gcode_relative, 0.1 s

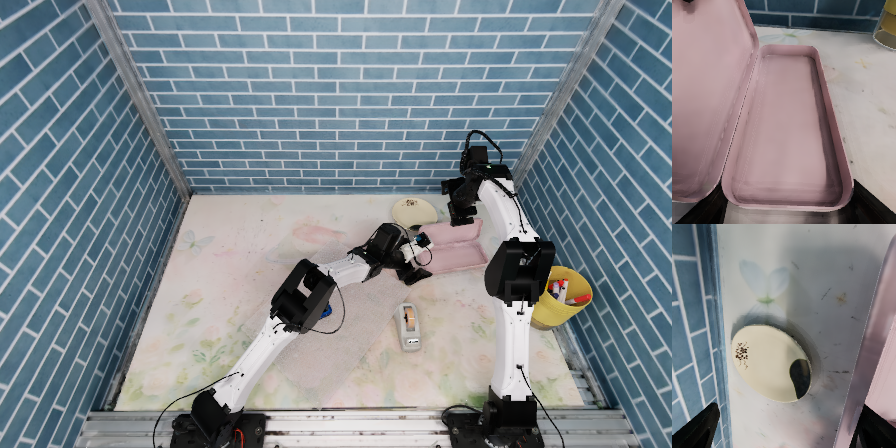R 564 -297 126, 41 8 -91, -89 -17 -42, 93. L 441 -218 14, 19 -88 -44, -98 -21 1, 84. Camera -131 50 887, 64 0 -77, 0 -100 0

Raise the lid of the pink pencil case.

T1 G91 G1 X0.9 Y0.2 Z-0.5 A0.0 B0.0 C0.0 S93.4
T2 G91 G1 X0.0 Y0.0 Z0.0 A0.0 B0.0 C0.0 S80.1
